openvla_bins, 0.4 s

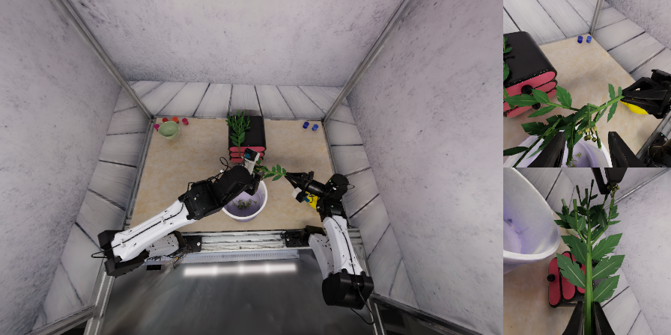R 155 35 705, -89 -41 21, 25 -81 -54, 7. L 17 16 615, 55 -34 76, 81 44 -39, 40. Camera 900, 6 -40 -91

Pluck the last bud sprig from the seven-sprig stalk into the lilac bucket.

128 128 128 128 128 128 0 133 126 135 127 128 127 119
